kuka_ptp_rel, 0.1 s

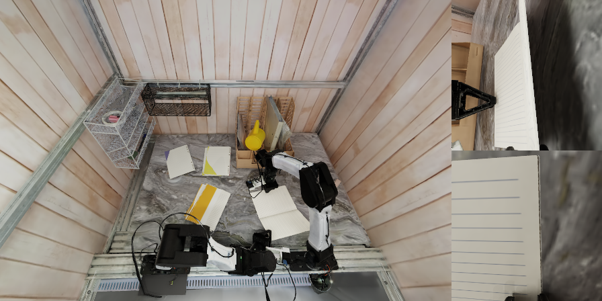R joints 23 120 86 -64 -1 -77, 326 -164 16, -15 -2 -99, 97 17 -16, 17. L joints -93 109 46 27 -46 41, 95 -128 64, 68 -60 -41, -53 -3 -85, 17. Camera -113 68 884, 63 -2 -77, -2 -100 1

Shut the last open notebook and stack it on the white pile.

R: PTP_REL {A1 0.07, A2 -2.79, A3 1.32, A4 -3.97, A5 -1.00, A6 5.37}
R: GRIP(16.1)
L: PTP_REL {A1 -0.37, A2 0.31, A3 0.16, A4 -1.32, A5 -0.49, A6 -0.74}
L: GRIP(0.0)
